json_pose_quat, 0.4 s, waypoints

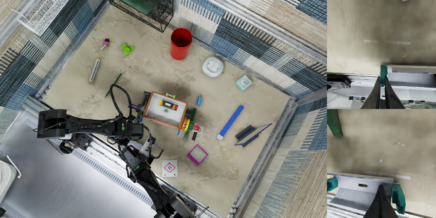R 110 -41 22, 29 19 -94, 8 -98 -17, 0. L 104 82 40, -26 2 -97, 5 -100 -4, 8. Camera 163 -126 1189, 16 9 -98, 53 -85 0
{"right": {"position": [0.110, -0.041, 0.022], "rotation": [0.092, -0.984, -0.024, -0.151], "gripper": 0.000}, "left": {"position": [0.104, 0.082, 0.040], "rotation": [0.014, -0.991, -0.027, 0.131], "gripper": 0.008}}

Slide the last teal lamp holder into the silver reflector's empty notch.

{"right": {"position": [0.109, -0.043, 0.020], "rotation": [0.091, -0.985, -0.024, -0.147]}, "left": {"position": [0.103, 0.079, 0.041], "rotation": [0.008, -0.990, -0.026, 0.135], "gripper": 0.021}}
